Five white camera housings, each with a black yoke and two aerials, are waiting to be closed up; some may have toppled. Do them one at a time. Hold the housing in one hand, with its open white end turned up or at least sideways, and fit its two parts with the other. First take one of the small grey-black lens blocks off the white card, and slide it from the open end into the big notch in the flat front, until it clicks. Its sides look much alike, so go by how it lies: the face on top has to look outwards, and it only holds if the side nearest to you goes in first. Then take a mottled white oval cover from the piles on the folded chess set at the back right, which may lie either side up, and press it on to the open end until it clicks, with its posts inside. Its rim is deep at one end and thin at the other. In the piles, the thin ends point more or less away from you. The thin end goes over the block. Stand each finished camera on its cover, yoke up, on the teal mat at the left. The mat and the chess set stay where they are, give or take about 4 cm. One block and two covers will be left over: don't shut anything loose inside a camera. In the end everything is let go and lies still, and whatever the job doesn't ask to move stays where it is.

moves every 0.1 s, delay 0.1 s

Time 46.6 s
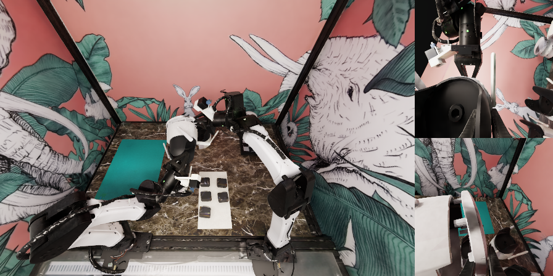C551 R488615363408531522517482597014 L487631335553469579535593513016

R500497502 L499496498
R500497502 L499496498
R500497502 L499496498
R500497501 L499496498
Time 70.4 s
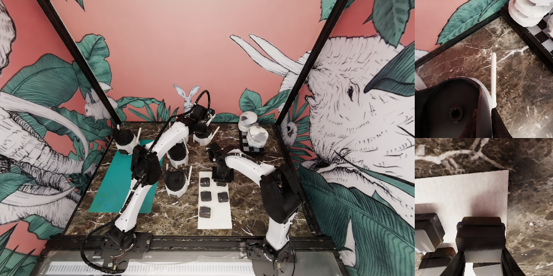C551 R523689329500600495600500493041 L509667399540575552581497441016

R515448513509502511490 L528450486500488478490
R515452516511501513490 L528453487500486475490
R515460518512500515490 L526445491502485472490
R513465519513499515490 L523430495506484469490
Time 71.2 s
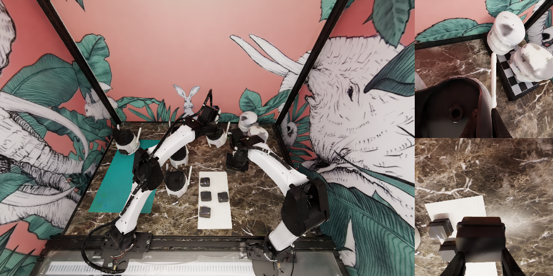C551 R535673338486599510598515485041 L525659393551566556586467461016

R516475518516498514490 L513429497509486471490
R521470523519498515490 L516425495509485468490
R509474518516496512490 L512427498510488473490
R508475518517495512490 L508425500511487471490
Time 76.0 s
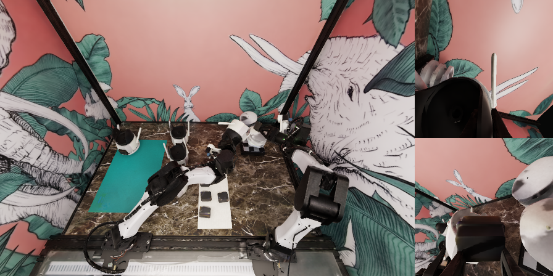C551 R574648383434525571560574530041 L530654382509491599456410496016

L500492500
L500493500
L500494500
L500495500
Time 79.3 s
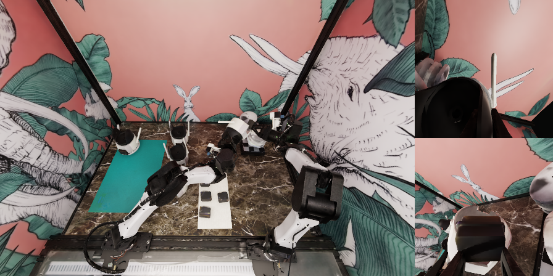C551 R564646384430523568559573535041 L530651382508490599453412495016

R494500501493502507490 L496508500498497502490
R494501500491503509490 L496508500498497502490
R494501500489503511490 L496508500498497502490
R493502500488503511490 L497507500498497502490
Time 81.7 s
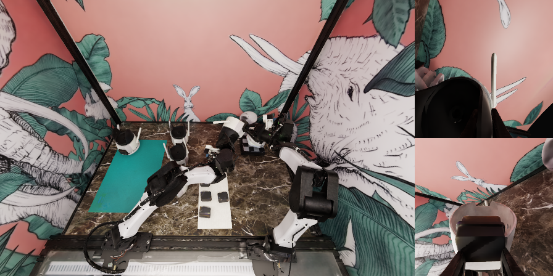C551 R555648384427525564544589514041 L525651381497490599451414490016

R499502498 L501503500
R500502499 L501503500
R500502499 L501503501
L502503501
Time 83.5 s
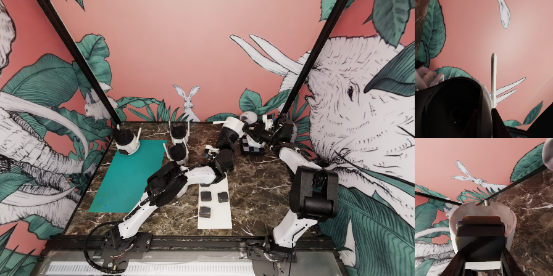C551 R554648384427525564544589515041 L525651381497490599450414490016

R488507490496493503490 L506493499502503497490
R485508489495492504490 L507491499502504496490
R483509487494491504490 L508489499503505496490
R481510485493490505490 L509488498503506495490
R479511484492489505490 L511486498504506495490
R477512482492489506490 L512484498504507494490
R477512482491488506490 L512484498504507494490
R475513480491487506490 L513482497504508494490
R472514479490486507490 L514481497505508493490
R470514477489485508490 L515479497505509493490
R468515475488484508490 L516477496506510492490
R466516473488483509490 L517476496506511492490
R466516473488483509490 L517475496506511491490
R464517472487482509490 L518473495507511491490
R462518470486481510490 L519472495507512490490
R460518468486480510490 L521470494507513490490
R458519466485479511490 L522468494508513489490
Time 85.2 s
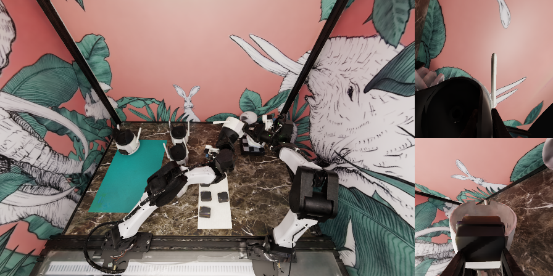C551 R554649384427526564544588515041 L525651381498490599451413490016

R456520464484478511490 L523466494508514489490
R454521462483477512490 L524464493509515488490
R452521460483476513490 L525463493509516487490
R452519460484476513490 L526460492510516486490
R450520458483475513490 L527459491510517486490
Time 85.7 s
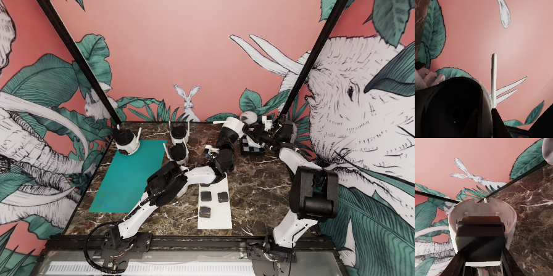C551 R554649383427526563543589514041 L525651381498490599452413490016

R500500500500500500490 L500500500500500500490
hold
R497501498
R496502498 L502499499
R496502498499498501514 L502499499
R496502498499498501514 L501499500
R496502498499498501513 L501499500
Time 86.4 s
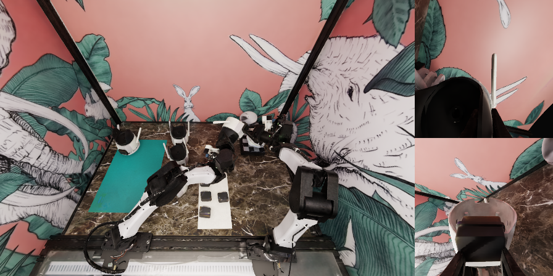C551 R553649383426526562543589513047 L525651381499490599452413490016

L499500500
R502499501 L498501500
R502499501 L498500500
R513496492 L498500500
R524492482 L498501500
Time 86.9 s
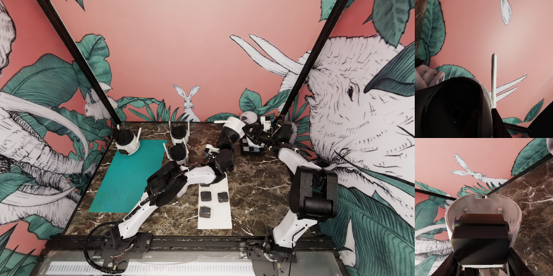C551 R552650382425526560542590513053 L526650381500489599451413490016

R523491482 L498501500
R531486481505503493500 L498500500
R532487480509504488500 L498500500
R527495485511504482500 L496495499501499505490
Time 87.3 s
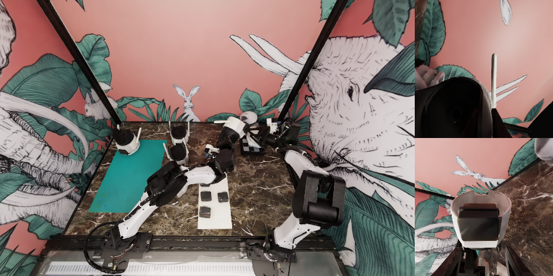C551 R559648376426527561544589514053 L526650381500489599451413490016

R523501493513505478500 L495490498503499511490
R515507504513506475500 L493483497505499518490
R513513509512507473500 L490477496507499523490
R511512512511507473500 L489474495508500525490
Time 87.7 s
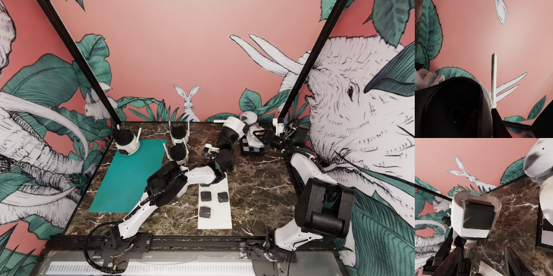C551 R565647374433532567560577522053 L525650381499487599459409488016

R509508512510507475500 L488468495508500524490
R510506512509506478500 L489461494509501520490
R510502509507506484500 L491462495508501512490
R510501508506506486500 L491465496507501510490
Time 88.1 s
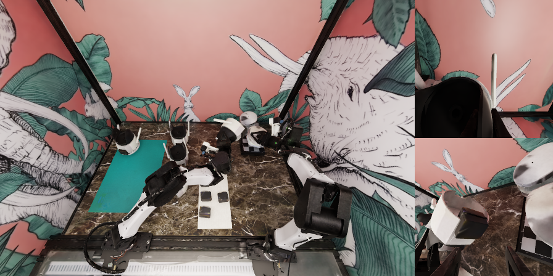C551 R565651376442540571575561527053 L524647379503484599480403485016

R509501507505505487500 L492472497506500510490
R507500508505505487500 L491476497506500511490
R507499508505505488500 L491476497506500512490
R507499508505505488500 L491475497506501512490
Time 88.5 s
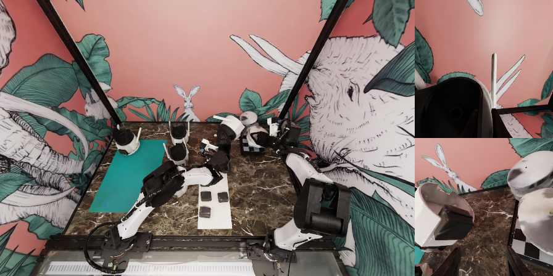C551 R566653377448543573581552527053 L524643378504480598488403481016

R508499508505505489500 L491473497506501510490
R508497506505504492500 L492474499505501507490
R507496505504504494500 L492477500505501504490
R507495505503504496500 L493481500504501503490
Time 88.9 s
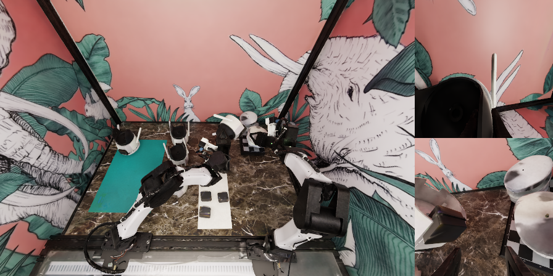C551 R566654378452546575585545527053 L523640377505478597495402478016

R507494505503503497500 L493484501503501503490
R506493505503503497500 L493485501503501503490
R505493504503503498500 L494485501503501502490
R504493504503502498500 L494486500503501501490
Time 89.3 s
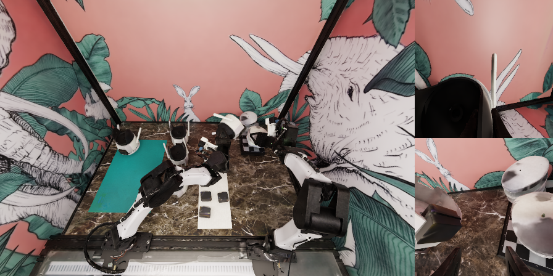C551 R567654378454547575586543526053 L523639377506477597497403477016

R503493503503501499500 L496488500
R501495502 L499494499
R500496501
R500497500 L502504500
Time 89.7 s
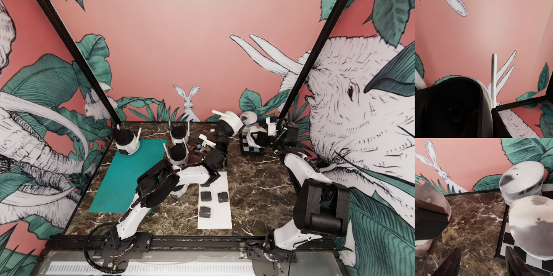C551 R567653379455546577587541526053 L521635377506474596497403475016

R500498500 L501505500
L501505500
L501504500
L501503500
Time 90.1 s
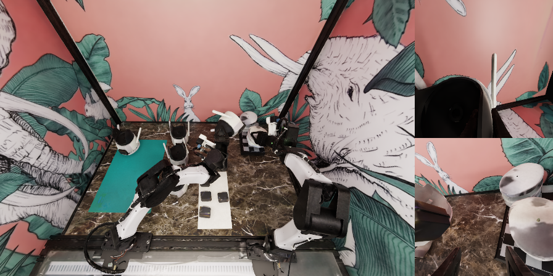C551 R567653379455545577587541526053 L521635377507474596497403475016

L501503500
L501503500
L501503500
L501503500
L501503500
L501503501
L501503501
L500503501
L501502500
L501503501
R499503504502501492500 L498495497502499508490
R498507508504502484500 L494487494505498516490
R497511512506502477500 L492479490508498522490
R498513515507503473500 L490467486511498524490
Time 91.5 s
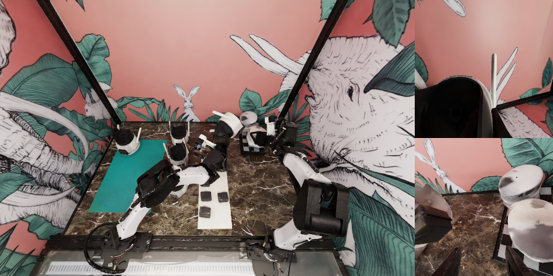C551 R566653380459547578590534527053 L521637377508475597507404475016

R501515516507504471500 L487453484514498523490
R503518517506505470500 L485446483516498522490
R503522517505505470500 L485448482517497522490
R503524518504505470500 L486454482517497523490
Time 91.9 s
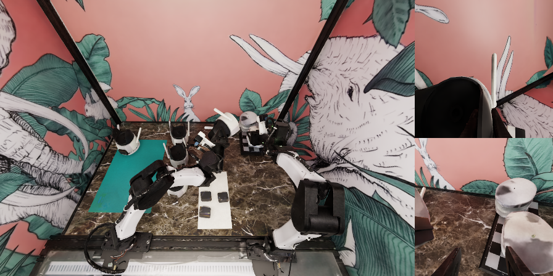C551 R563654384471548583595508529053 L519630373514470594531411467016

R503523518504505469500 L487461481516496525490
R503521519504505469500 L488464481516496526490
R502517520505506469500 L488464480517496526490
R502514521505506469500 L489463479518497525490
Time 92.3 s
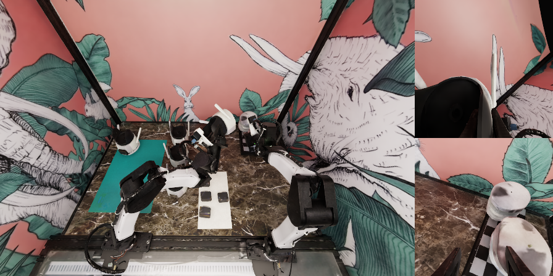C551 R561658388485550585594480528053 L517622368521464591552425458016

R502511523506506469500 L489465479518497525490
R502509523507506469500 L489467478518497524490
R502508524507506469500 L490470478518496525490
R502507523506506469500 L490472478518496525490
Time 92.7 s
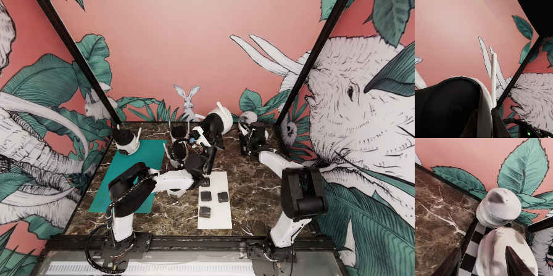C551 R558661394501547588584452525053 L515616362529458586568446451016

R501505524506507469500 L491475479519496525490
R501504523507508470500 L491478479519496525490
R500505522506509470500 L491481480519496525490
R500506521506510470500 L492483480519495525490
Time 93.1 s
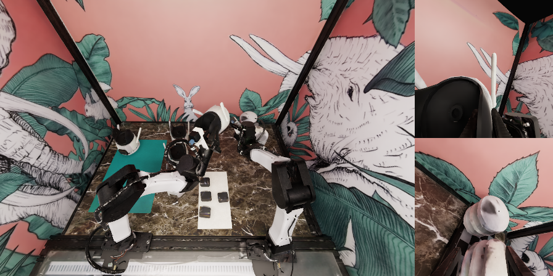C551 R555661400515538591568429519053 L514612357538455581580472447016

R500506520505511470500 L493485481520495524490
R500506518505512470500 L493488481520495524490
R500507515504513471500 L493492482520495525490
R500508513504514471500 L493493483520495524490
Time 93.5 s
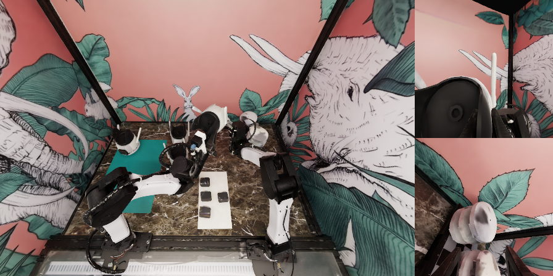C551 R552662407530526592546412511053 L513612352547454575584500446016

R499510509502516472500 L493493484521495524490
R498512506501517472500 L494496485521495524490
R499514502500518475500 L494500487521495524490
R499516498499518477500 L495503488520494524490
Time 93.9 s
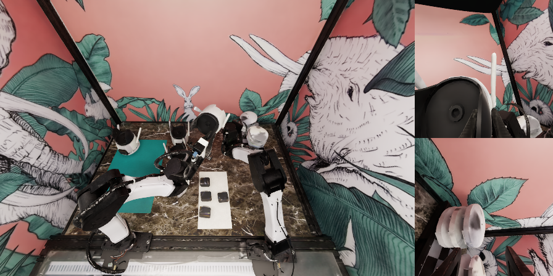C551 R549663411544513589522402504053 L512613348556454569583528451016

R502516495498517481500 L495505489520494524490
R503516494497515485500 L495506490521494524490
R504514494498512490500 L494507491521494523490
R504512495498508494500 L494508493521494523490
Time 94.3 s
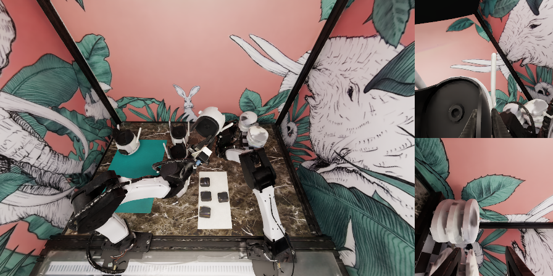C551 R547665411556504583504400502053 L512618345565459564574553459016

R504512496498506497500 L494509494522494522490
R503514497498504498500 L494510494522494522490
R502515498498503498500 L493510495522494521490
R501515498498503499500 L493509496521495519490
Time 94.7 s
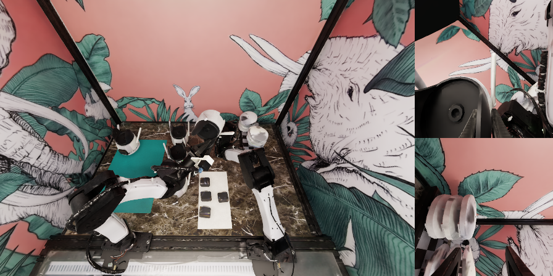C551 R548665411559502581501400502053 L511625344572464559560575472016

R500515498498502499500 L493504497518495515490
R500511499 L493501497516496512490
R499505499 L493500497515496510490
L493500498514496509490
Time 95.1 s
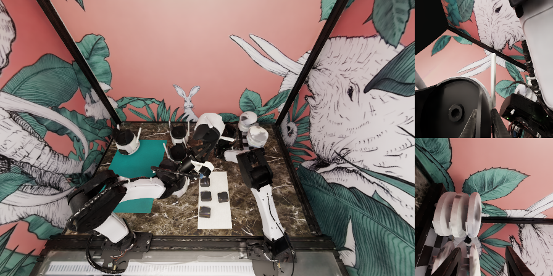C551 R549668410561503579500400504053 L511630343577469556547587483016

L492499499512496507490
L492499500511496506490
L492500500511496506490
L493498500510496505490
